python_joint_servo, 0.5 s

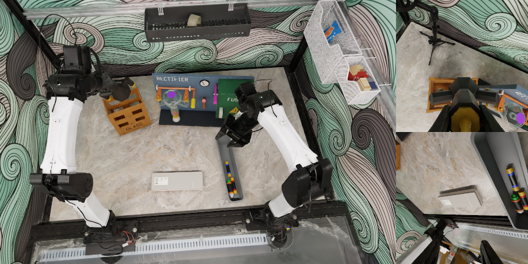R joints 17 91 87 -82 -32 46, 253 -136 214, -9 52 -85, -49 -76 -42, 45. L joints -6 104 123 -66 -4 -29, 458 268 340, 68 -1 -73, 29 -91 28, 34. Camera -103 -26 992, 46 -2 -89, -7 -100 -1
right.servo_j([0.291, 1.595, 1.527, -1.425, -0.556, 0.807])
right.gripper.move(0.045)
left.servo_j([-0.108, 1.814, 2.145, -1.155, -0.066, -0.501])
left.gripper.move(0.034)

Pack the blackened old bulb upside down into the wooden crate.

left.servo_j([-0.109, 1.833, 2.157, -1.194, -0.070, -0.500])
left.gripper.move(0.023)
